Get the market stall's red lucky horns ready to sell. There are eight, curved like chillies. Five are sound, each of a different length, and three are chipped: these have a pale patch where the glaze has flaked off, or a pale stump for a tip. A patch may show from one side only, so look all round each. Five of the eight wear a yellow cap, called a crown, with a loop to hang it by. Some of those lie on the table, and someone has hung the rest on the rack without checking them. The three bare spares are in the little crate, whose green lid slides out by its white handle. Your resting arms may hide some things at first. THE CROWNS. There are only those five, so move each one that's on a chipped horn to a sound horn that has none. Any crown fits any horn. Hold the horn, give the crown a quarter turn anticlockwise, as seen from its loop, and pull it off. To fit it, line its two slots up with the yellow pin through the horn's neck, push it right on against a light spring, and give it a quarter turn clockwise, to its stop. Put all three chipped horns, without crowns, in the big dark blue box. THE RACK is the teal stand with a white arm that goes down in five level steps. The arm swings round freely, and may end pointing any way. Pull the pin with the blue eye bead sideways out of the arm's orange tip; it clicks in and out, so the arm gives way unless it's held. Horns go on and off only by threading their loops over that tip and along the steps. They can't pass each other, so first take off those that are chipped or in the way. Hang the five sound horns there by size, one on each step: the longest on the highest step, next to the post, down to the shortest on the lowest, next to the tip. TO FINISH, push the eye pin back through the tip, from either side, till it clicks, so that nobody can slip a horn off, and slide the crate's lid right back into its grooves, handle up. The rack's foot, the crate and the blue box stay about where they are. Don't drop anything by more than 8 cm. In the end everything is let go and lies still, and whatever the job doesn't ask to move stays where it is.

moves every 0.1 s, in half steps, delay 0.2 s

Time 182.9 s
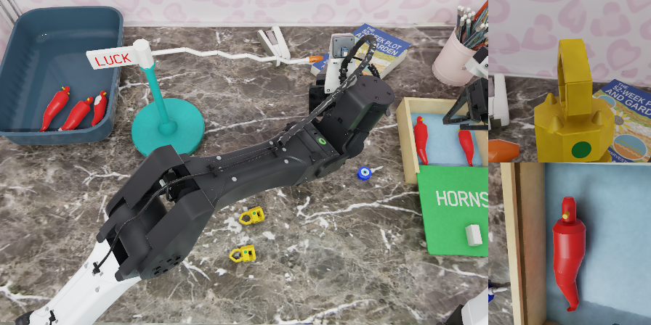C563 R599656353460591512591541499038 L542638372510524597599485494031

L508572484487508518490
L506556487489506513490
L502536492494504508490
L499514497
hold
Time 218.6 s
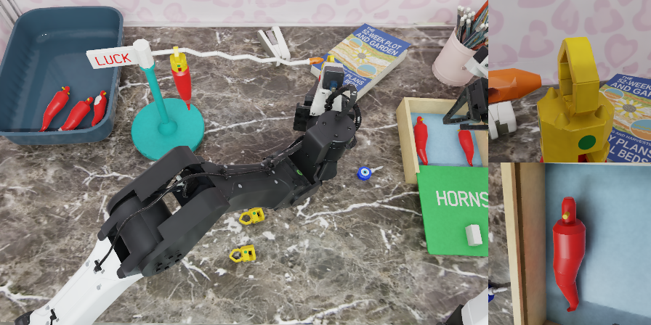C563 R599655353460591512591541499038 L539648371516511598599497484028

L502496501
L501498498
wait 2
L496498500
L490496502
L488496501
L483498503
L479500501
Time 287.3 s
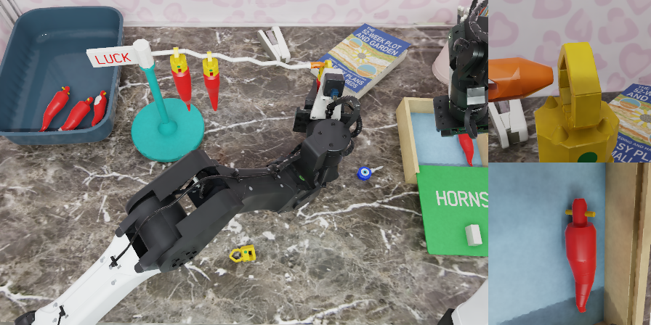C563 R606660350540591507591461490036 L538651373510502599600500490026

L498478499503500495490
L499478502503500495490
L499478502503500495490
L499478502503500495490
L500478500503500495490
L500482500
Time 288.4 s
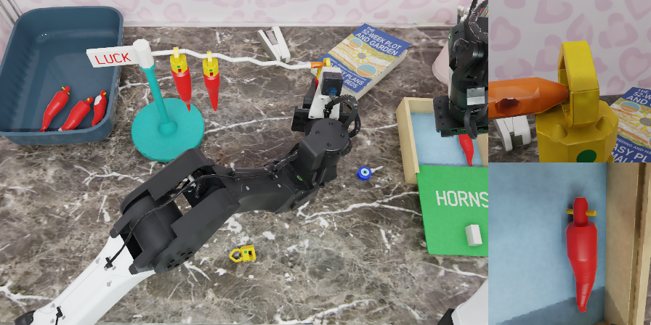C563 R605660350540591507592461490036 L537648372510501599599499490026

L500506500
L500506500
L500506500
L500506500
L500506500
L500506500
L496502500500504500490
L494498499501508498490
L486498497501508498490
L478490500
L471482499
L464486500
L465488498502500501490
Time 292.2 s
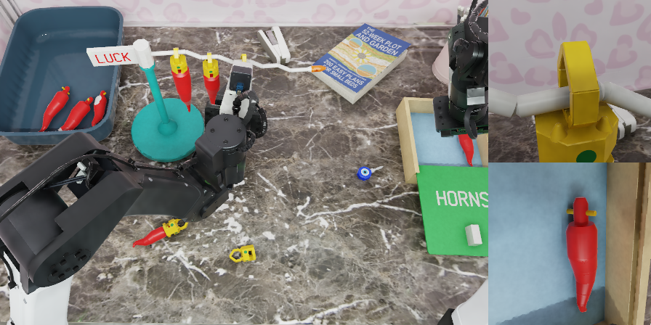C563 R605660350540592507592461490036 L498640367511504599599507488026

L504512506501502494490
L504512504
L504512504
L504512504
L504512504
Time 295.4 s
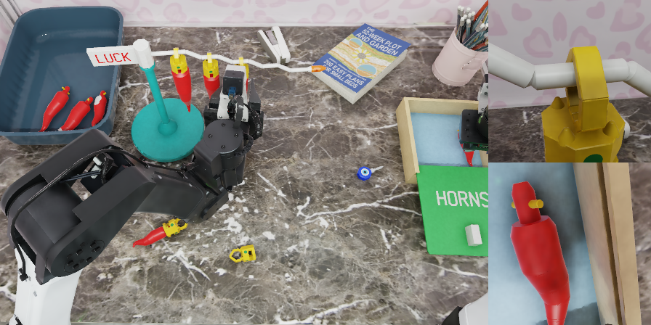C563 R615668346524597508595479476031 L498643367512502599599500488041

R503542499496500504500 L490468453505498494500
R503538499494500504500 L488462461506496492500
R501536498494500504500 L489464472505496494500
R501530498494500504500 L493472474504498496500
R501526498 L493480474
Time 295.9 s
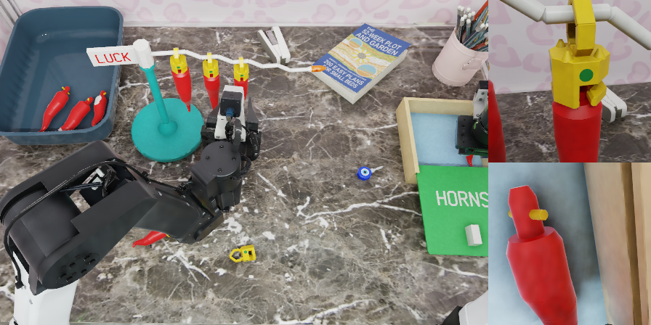C563 R616673346523597508595480477031 L497645359512503599599500488041

R501526498 L494482471502500496500
R500526500 L495480469
R500526500 L496478471502502496500
R500520500 L495476478
R500510500 L495478482
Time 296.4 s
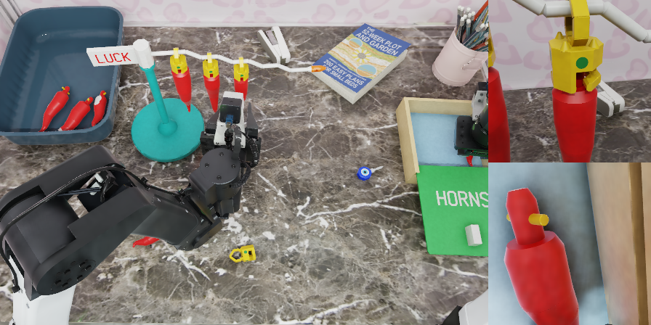C563 R616675346522597507595480477031 L497645356512503599599501488041

R500510500 L496480485
R500510500 L496480485
R501510498 L495480487
R501510498 L495480487
R501510498 L496482489
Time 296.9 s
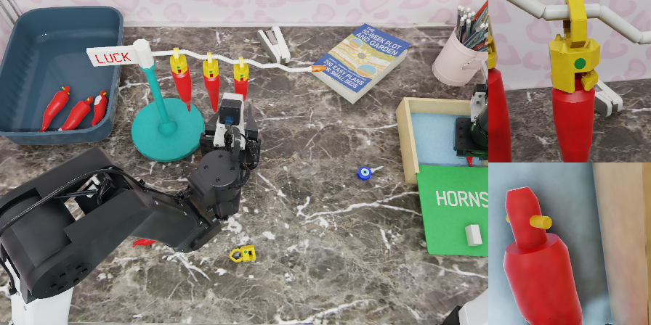C563 R616675346522597507595480477031 L497645355513503599599501487041

R501510498 L496490494
R501510498 L497498496
R501510498
R501510498
R501510498
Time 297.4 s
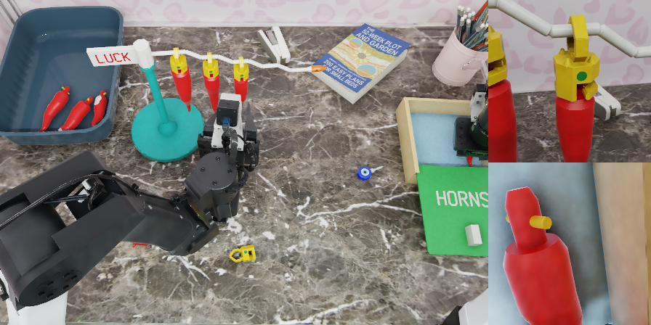C563 R616675346521597506595481477031 L496643354512502599599500488041

R500510500
R501510498500500500469 L507486486504512500496
R501510498500500500469 L516474472511524501500
R502508496498500499482 L519458447514538503500
R500508496498500499482 L525446432519548503500
R500508496498500499482 L525454445516540503500
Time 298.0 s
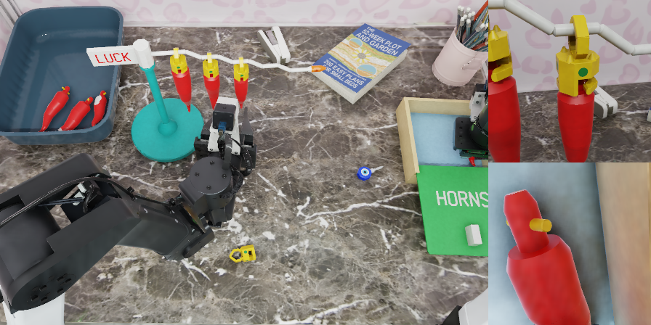C563 R616676346521598507595481477018 L496642351517501599599500483038

R497496496494502499490 L527454442516542503500
R496484500490502502490 L526460435516548508500
R494454499489500504490 L520464423515552510500
R493426496492500503490 L522460424516552508500
R489414490495500502490 L523466440514544507500
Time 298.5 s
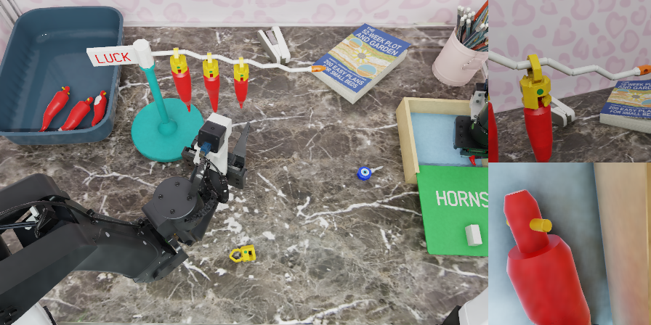C563 R616675347521598505596481477018 L497634338541494591591503459038

R485394495503494504490 L520474441513542509500
R479378498509488504490 L518480440513542511500
R476374499513486506490 L514486444510538512500
R456378489520474510490 L513482437511542514500
R436394475525464517490 L515484429511546514500
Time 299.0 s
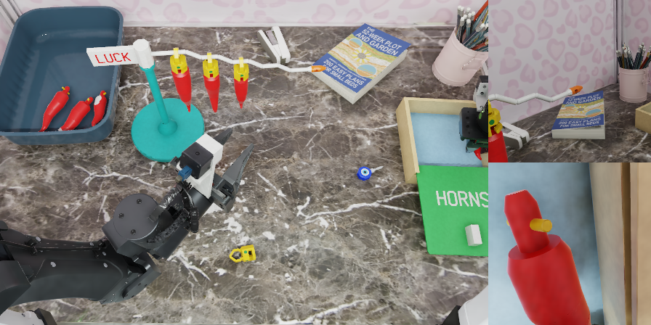C563 R615668346517598500597483480018 L498625325563486576577507437038

R420414454522456522490 L512484421513550515500
R414428449521452526490 L513486419513552515500
R432440466519462520490 L514502440507542517500
R431442468519462520490 L513506437507542517500
R427442462519460520490 L512512430508544515500
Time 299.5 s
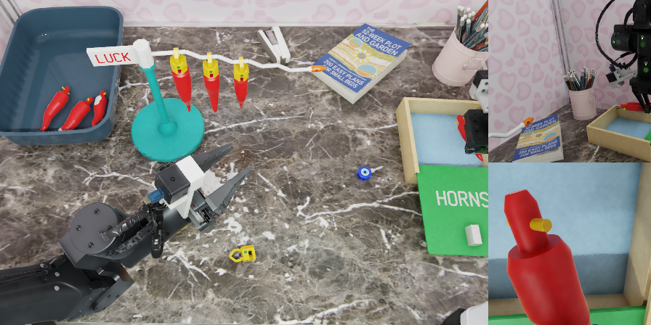C563 R605657339505599510600495499018 L498616311581480556559516421038

R435444464518466518490 L509516442506536514500
R430438461519462520490 L505512436509538513500
R424440456518460522490 L501512429512542512500
R432448457515466519490 L500516442510534512500
R426446450516464521490 L499518435510538512500
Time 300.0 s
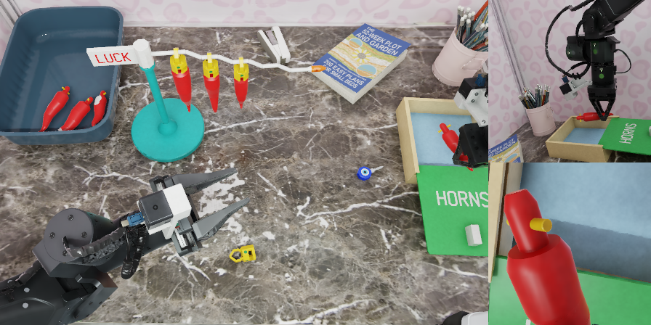C563 R596654332492598515598506519018 L498612299592479534539523411038

R419444447517460524490 L500522428510540512500
R429450454514466521490 L498522441507534512500
R424446451515462523490 L496522436510536512500
R417446446514460525490 L496522431512540512500
R428452451514466522490 L496524445507532512500
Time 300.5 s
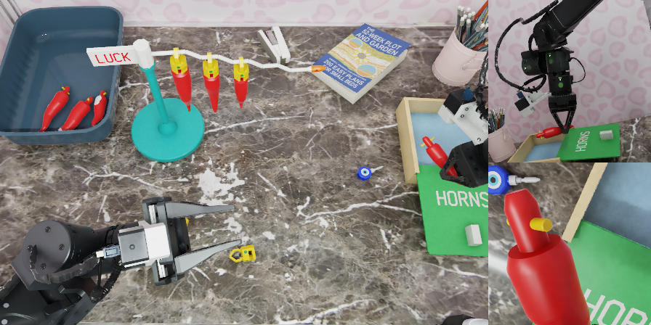C563 R586650324478596517592515537018 L496611286597478511517532407038

R423448444514464525490 L496524440509534513500
R418448440516460526490 L493524432510538512500
R428454447514466522490 L495526446507532512500
R422450441513464524490 L495528442507534512500
R419448438514462527490 L496524431509538513500
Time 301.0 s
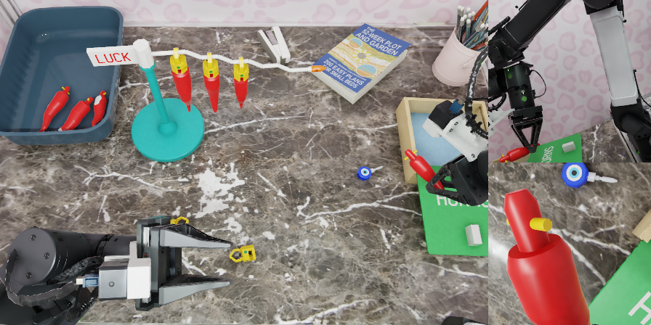C563 R576646316464592516580522556018 L494612274597480488497540408038

R429454445511468523490 L497522443505532512500
R424452438514466527490 L495520442508534511500
R418450435514462529490 L496520440508534511500
R430454443512468526490 L499518453506528510500
R425450439512466526490 L500510464504520506500
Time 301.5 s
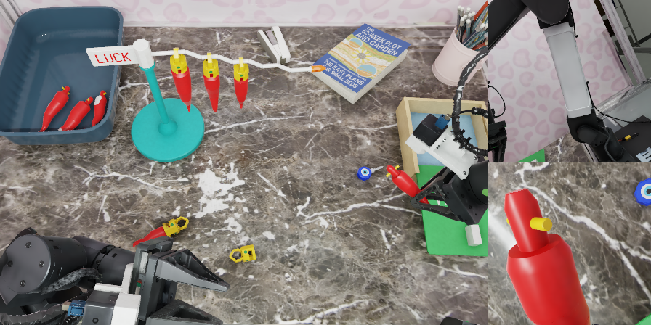C563 R566643308451587512565527571018 L492613263593484468478546414038

R421450434513464529490 L503504479502514505500
R434456440510470525490 L504504487502510505500
R429452436511468528490 L504504496500506504500
R425450431512466530490 L504502500
R434454439509472527490 L505500503
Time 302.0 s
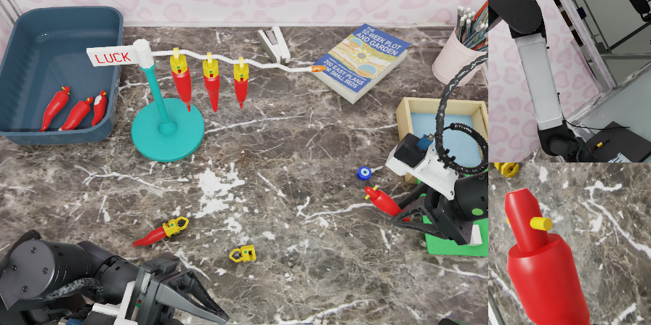C563 R556640301440580505546529584018 L491614256589487457468548418038

R432450435511470528490 L505500503
R428450433510468529490 L505500503
R438456440507472526490 L505500503
R435452437508472529490 L505500503
R432450435509470531490
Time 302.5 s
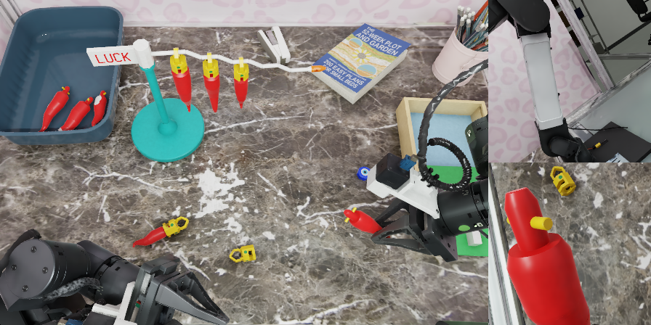C563 R545636292432573496525528593018 L491613256589487456467548419038

R442454442507474526490
R439452443510472529490
R433450442511470532490
R443454448508476529490
R442450445508474529490
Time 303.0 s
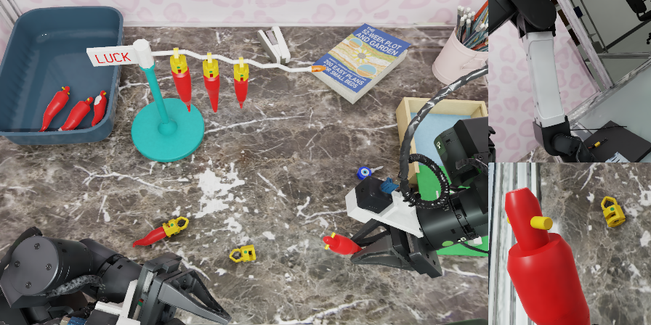C563 R535633284426566485504526596018 L492614256589488456466548419038

R438448445509474531490
R446452447506476528490
R444450446507474530490
R441446444508472533490
R449450446506474528490
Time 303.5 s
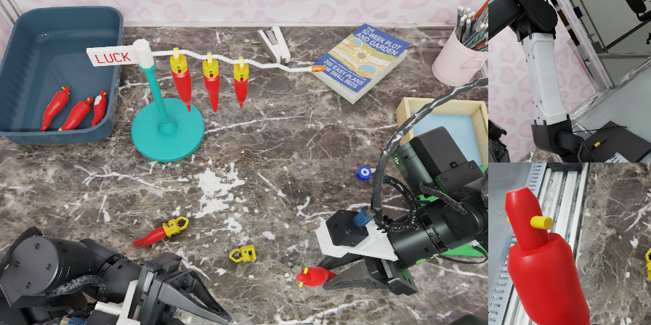C563 R524630276424559473482520596018 L492614256589488456466548419038

R448446443506472529490
R451446447507474530490
R453448446506472529490
R460452449503476526490
R467454455501478525490
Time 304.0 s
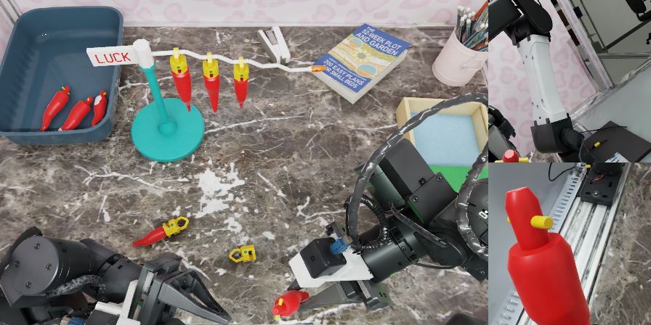C563 R514627267424552461462512592018 L492614256589488456466548419038

R473456455500480522490
R480460459499482520490
R485460463500484518490
R490462466499486515490
R493464465497486514490
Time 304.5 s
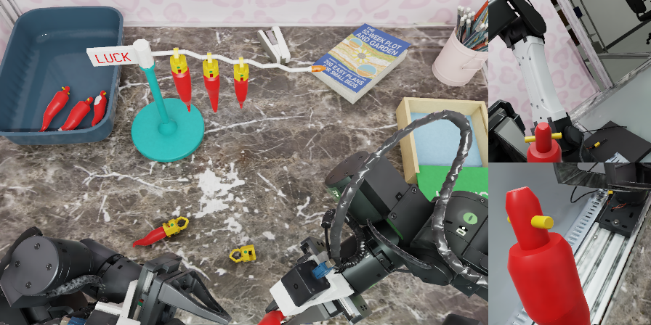C563 R507625262425547453451507587018 L492614256589488456466548419038

R495464464498486513490
R496464462498486513490
R497464465496488512490
R501464471496490512490
R503464477496492512490
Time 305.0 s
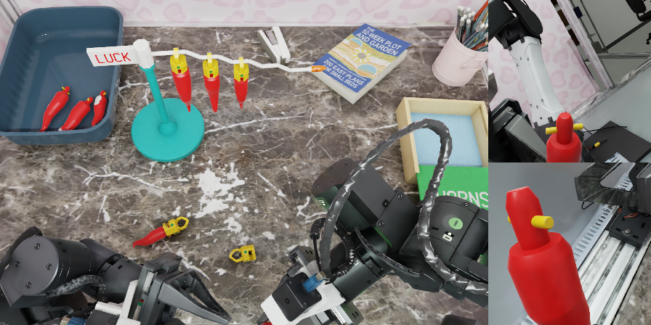C563 R505625259427546449445506583018 L492614256589488456466548419038

R503464479496494512490
R504462478498494513490
R504462478496494512490
R506464479496494512490
R505466480497494510490
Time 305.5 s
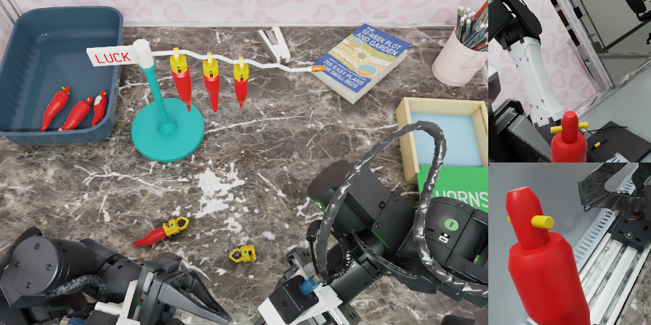C563 R504625258428546448444506583018 L492614256589488456466548419038

R504474487499496506490
R502484492
R501490498
R502494501
R501498503
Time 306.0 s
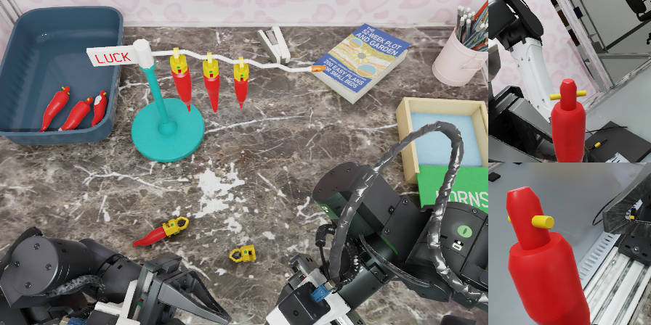C563 R505621255427542445442505581018 L492614256589488456466548419038

R499500502
hold
hold
L514506503502496505500
L530512503504492511500
L544510502505490513500
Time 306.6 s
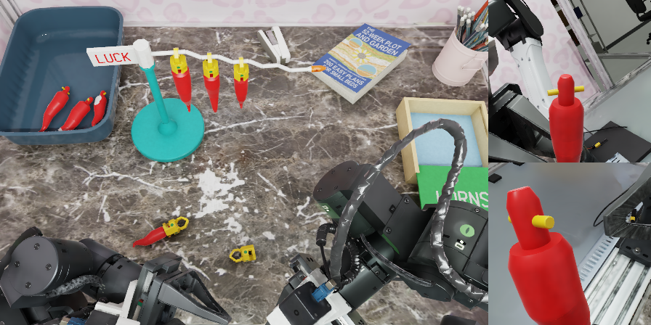C563 R505621255428542445442505581018 L492613256589488456466548419038

L548512502502490514500
L536516504501490512500
L531516504500490509500
L526514502498492508500
L524504496500496504500
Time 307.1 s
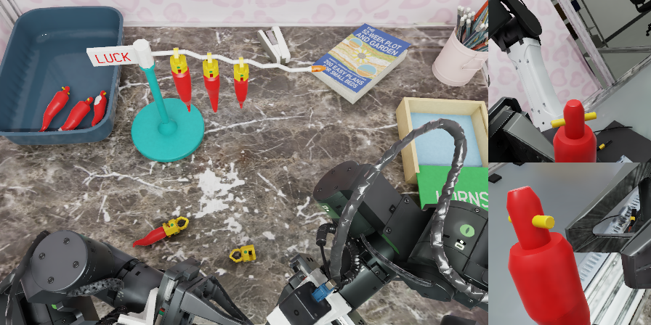C563 R505621255428542445442505581018 L499612254590492457466550420038

L521498497
L515502501
L512504499
L512504495499500502500
L513504491
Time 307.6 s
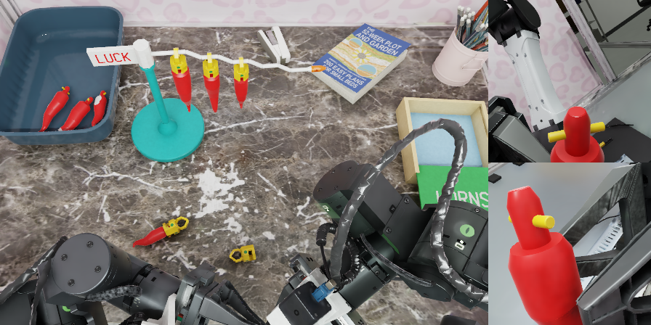C563 R505621255427542445442505581018 L503613253590494458466549420038

L512504493499502502500
L506498496
L503494499
L500494500
L500494500
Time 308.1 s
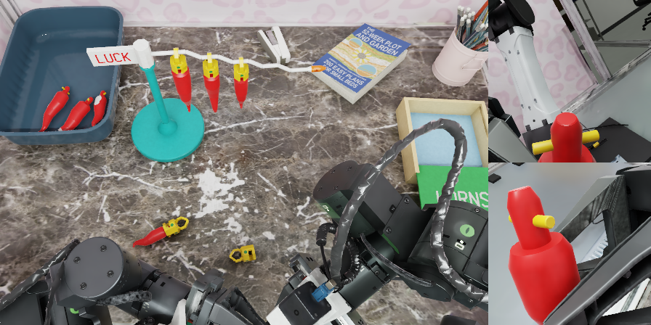C563 R505621255427542445442505581018 L505614252590495457464548420038

L500494500
L500494500
L500496500
hold
hold
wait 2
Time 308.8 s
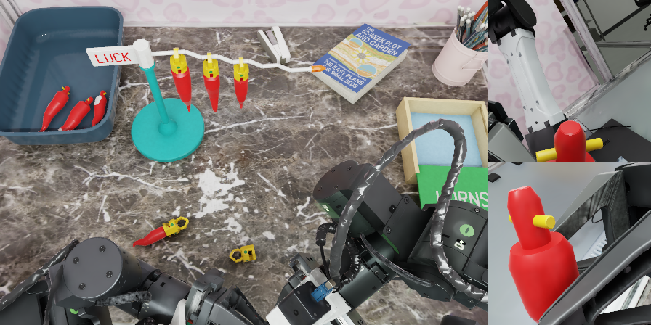C563 R505621255427542446442505581018 L505613252590495457464549420038

hold
L500500500499500502462
L500500500499500502462
L500500500499500502477
L500500500499500502477
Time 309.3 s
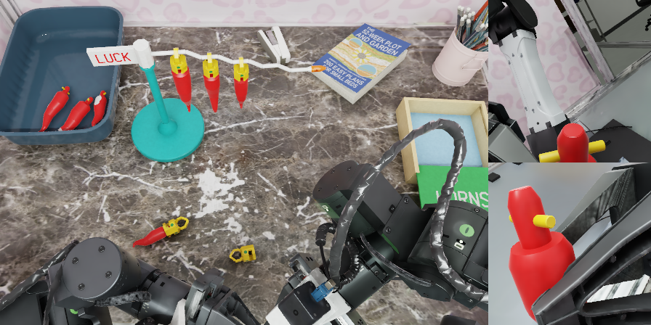C563 R505621255427542446442505581018 L505613252590494457465549420023

L500500500499500502477
hold
hold
R500500500499500502514
R502500501500500500512
R502500501500500500510
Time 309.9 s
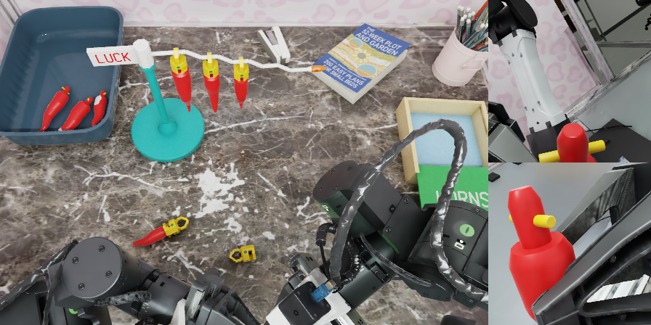C563 R505621256427542446442504581018 L505613252590495457465549420023

hold
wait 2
R519496498498496499500
R536490500498494499500
R550480511497494501500
R556472517496494500500
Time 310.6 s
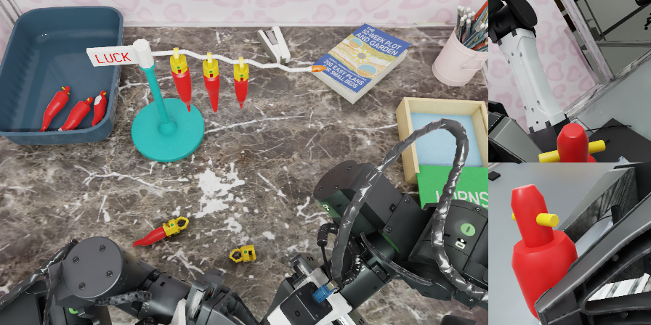C563 R506621256428543446442504581029 L505613252590495457465549420023

R549476518496494500500
R539484511495494497500
R523504507499498488517 L496500496497492496490
R508520511503504481517 L494498490496482494490
R498538521509510469509 L479498465494480490490
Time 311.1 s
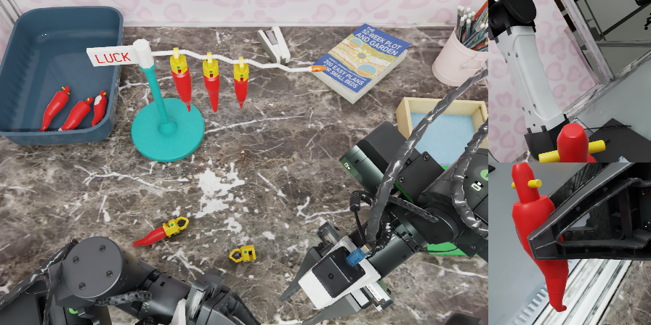C563 R513617264427544448443502582033 L505613252590495457465549420023

R494554535514514458500 L468502451493478488490
R494544530513512464500 L477508469493480492490
R494548535514514462500 L485514481495486497490
R493552537516516459500 L490516484496492500490
R489558539519516453500 L494524486497496505490
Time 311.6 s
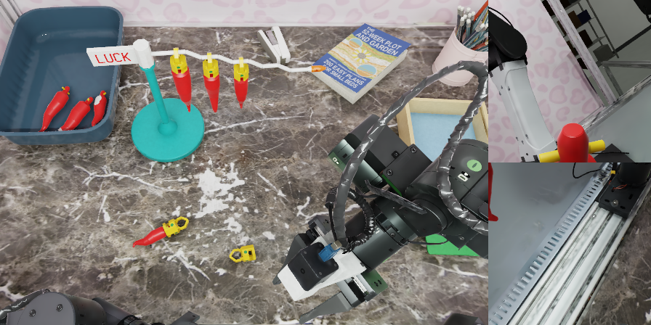C563 R512622268433559454447505585046 L499609240590484460473551418023

R489562544522518451500 L497526492499496506490
R490562547522518451500 L503520508500494504490
R493560550524520452500 L505524509500494504490
R493560550525520450500 L502522505500496504490
R493560550525520450500 L502522505
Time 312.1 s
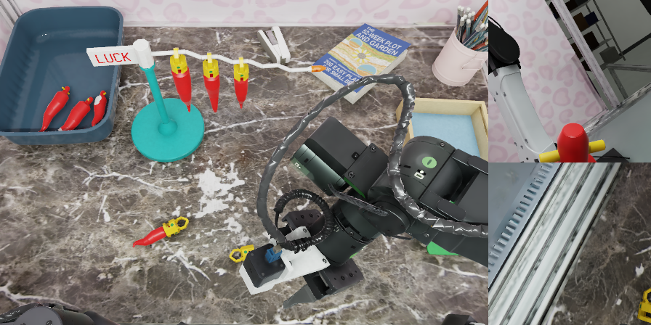C563 R509632274449579465454509588046 L498609238591482462475549417023

R493558550525518450500 L501514503
R495558551527520451500 L501508503
R498556548527518451500
R502554546527518451500
R504554546525518450500
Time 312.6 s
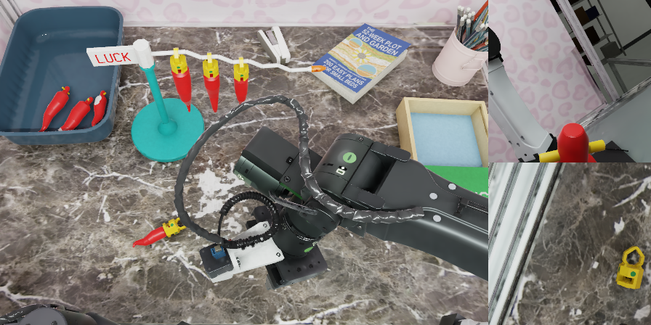C563 R505643281472594480464509593046 L498611238592485464475548416023

R505554545526518448500 L498496499
R508552542524518447500 L498496499
R510548538523516449500
R515534528518514460500
R518526522517510466500
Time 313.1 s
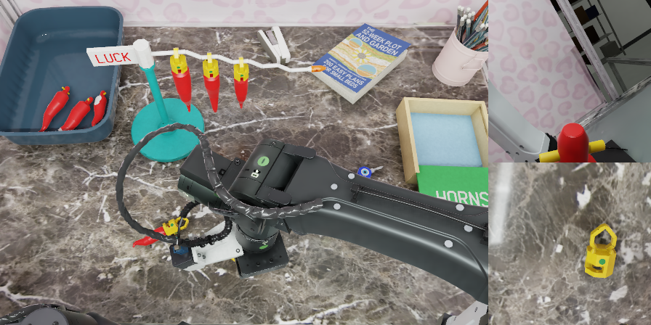C563 R501653289498600494473505596046 L498612238592485464475549416023

R518520518513508469500
R513520515511506472500
R513522511509506473500
R517518506507504477500
R515514505505502480500
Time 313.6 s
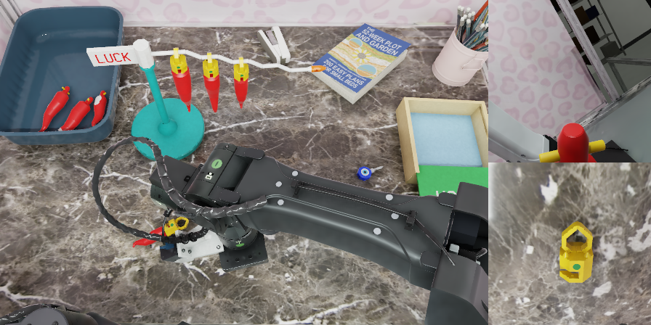C563 R499658294513599501479502598046 L498612238592484464475549416023

R512512504504502482500
R508514502503500484500
R509514500503500484500
R514512498503500486500
R517508497502500487500
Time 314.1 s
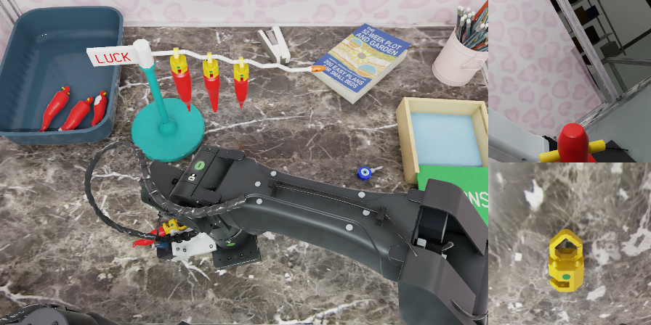C563 R498661295518598503481501598046 L498612238592484464475549416023

R517504497502500487500
R517504497502500487500
R517504497502500487500
R517506497501500489500
R512504499501500494500
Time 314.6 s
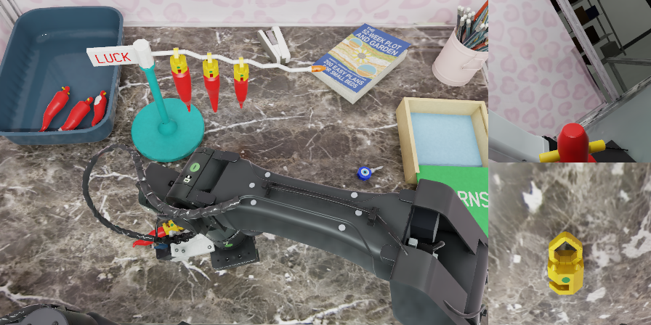C563 R498661295520598503481501598046 L498612238592484464475549416023

R507502499
R505502498
R504502497
R504502497
R504502497
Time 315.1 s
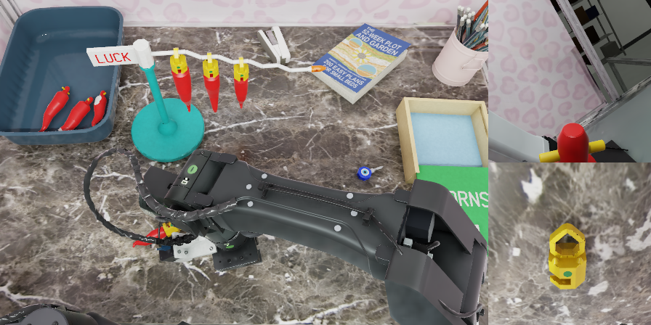C563 R499662295523597504481501598046 L498612238592484464475549416023

R504502497
hold
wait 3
R490516502501500503500
R480534504504500506500
R479552503504500506500
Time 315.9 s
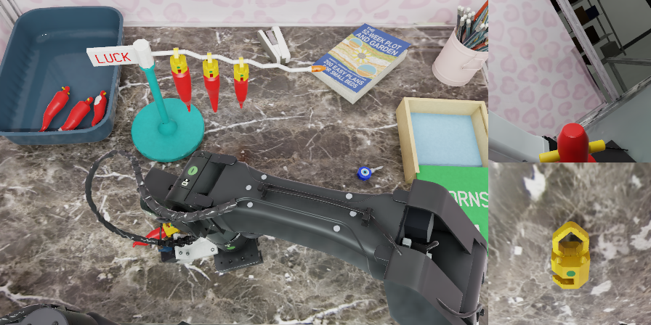C563 R500662295524597503481501598046 L498612238592484464475549416023

R476560504504500506500
R479550505
R483544507
R488538507
R492538507
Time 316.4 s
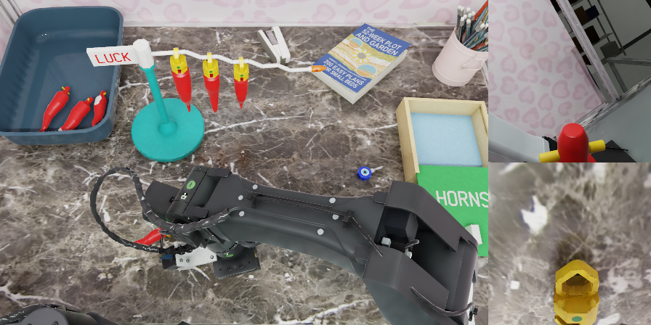C563 R499670294523597504480501598046 L498612238592484464475549416023

R492536507
R494530508501500503500
R496526507500500500500
R502524505
R504526504499502497500
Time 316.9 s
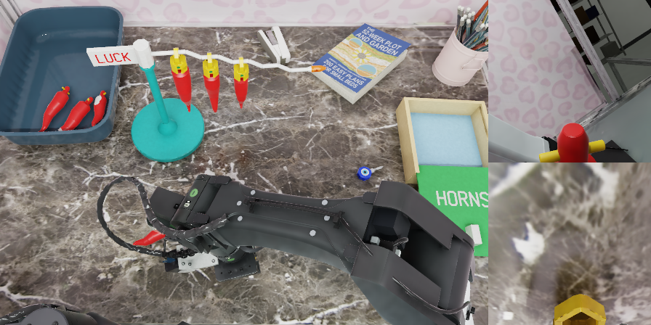C563 R499675294522597504480500598046 L498612238592484464475549416023

R506524505
R501518507
R501514507
R498512508
R498510508
